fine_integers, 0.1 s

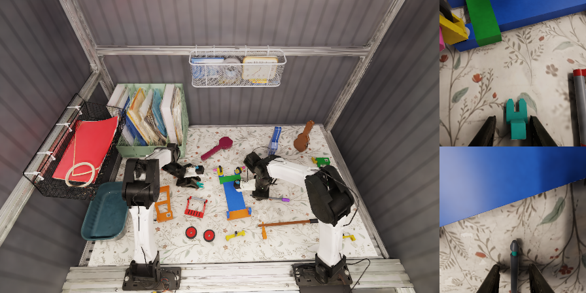R 311 -118 15, -1 -1 -100, 98 -18 0, 29. L 381 163 14, -11 -66 -74, -98 17 -1, 35. Camera -107 67 894, 63 -1 -78, -2 -100 0
31072,-11850,1459,24101,20117,-142,2942,38109,16349,1374,16086,-19235,6303,3467

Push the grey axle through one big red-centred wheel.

31073,-11849,1460,24101,20117,-142,2912,38222,16178,1685,16026,-19150,6379,3518
